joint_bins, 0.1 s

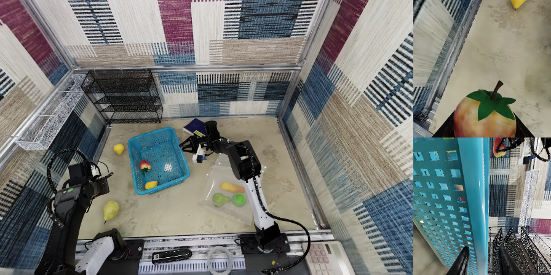R joints 22 140 97 17 -78 -116, 441 47 107, -19 98 -9, 1 9 100, 34. L joints 16 51 43 -49 -11 0, 220 401 149, 44 34 -83, 36 -91 -18, 54. Camera -110 -75 883, 62 -1 -79, -4 -100 -2

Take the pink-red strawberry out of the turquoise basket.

128 128 128 128 128 128 93 140 124 126 127 133 137 137
